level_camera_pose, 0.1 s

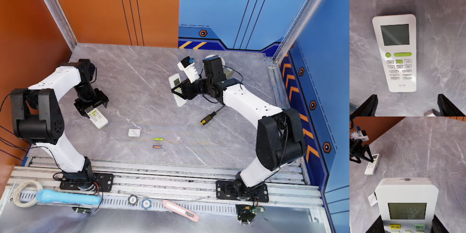R 25 659 519, -75 55 38, 60 30 74, 52. L -334 768 474, 0 100 -4, 75 2 66, 78. Camera 842, 1 86 50, 100 -1 0
R506665380425555538560530574052 L416692368500600496575502566078

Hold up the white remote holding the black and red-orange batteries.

R506670381433564537568533566011 L408690372501600498570501571078
